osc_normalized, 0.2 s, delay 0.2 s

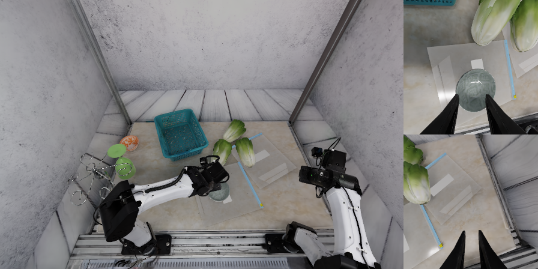R 231 -383 195, 55 -14 -82, -26 -97 0, 24. L 227 25 123, 45 -22 -87, 8 -96 28, 43. Camera -134 73 878, 66 -1 -75, -1 -100 0

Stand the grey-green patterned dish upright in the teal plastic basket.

[0.000, 0.000, 0.000, 0.000, 0.000, 0.000, 0.51, -0.032, 0.024, -0.015, 0.004, -0.001, -0.005, 0.13]
